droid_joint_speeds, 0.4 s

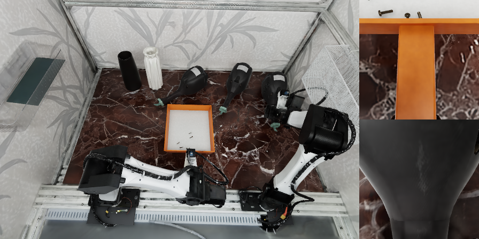R joints -20 112 54 12 -8 -8, 447 -440 14, 69 -10 -71, -14 -99 0, 76. L joints -92 100 66 -58 -38 -93, 91 6 83, 61 1 -79, 1 -100 -1, 28. Camera -128 41 832, 53 1 -85, 3 -100 0

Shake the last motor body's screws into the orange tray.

[0.00, 0.02, 0.00, 0.01, 0.00, 0.00, 0.19, 0.00, 0.00, 0.00, 0.00, 0.00, 0.00, 1.00]
